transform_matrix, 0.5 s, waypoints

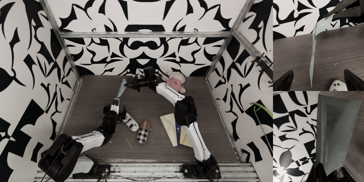R 487 128 193, 2 96 -28, -29 -26 -92, 1. L 351 185 144, 95 -9 -28, -14 -98 -14, 88. Camera -123 66 904, 62 -1 -78, 0 -100 1
right matrix: 0.957 -0.289 0.021 0.487 -0.099 -0.258 0.961 0.128 -0.272 -0.922 -0.275 0.193; gripper: 0.001
left matrix: 0.265 -0.135 0.955 0.351 -0.171 -0.981 -0.091 0.185 0.949 -0.139 -0.284 0.144; gripper: 0.088

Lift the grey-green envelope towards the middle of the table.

right matrix: 0.957 -0.290 0.021 0.487 -0.099 -0.258 0.961 0.128 -0.273 -0.922 -0.276 0.193; gripper: 0.000
left matrix: 0.252 -0.135 0.958 0.370 -0.170 -0.981 -0.093 0.185 0.953 -0.139 -0.270 0.142
